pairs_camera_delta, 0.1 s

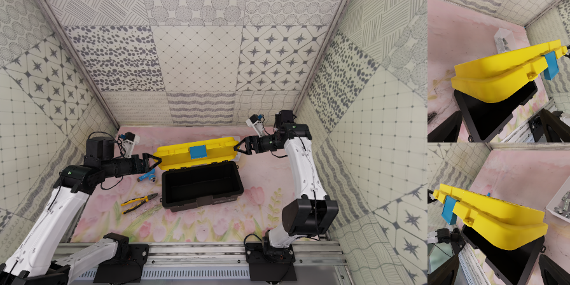R 119 19 729, -77 16 61, 62 -5 79, 91. L -240 76 686, 61 -5 79, 77 -17 -61, 90. Camera 884, 0 -63 -77

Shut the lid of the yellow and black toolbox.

R: position x=+0 y=+0 z=+0 rotation rx=+0.0 ry=+0.0 rz=+0.0 grip=+1 | L: position x=+0 y=+0 z=-2 rotation rx=+0.5 ry=+0.2 rz=+0.0 grip=+1
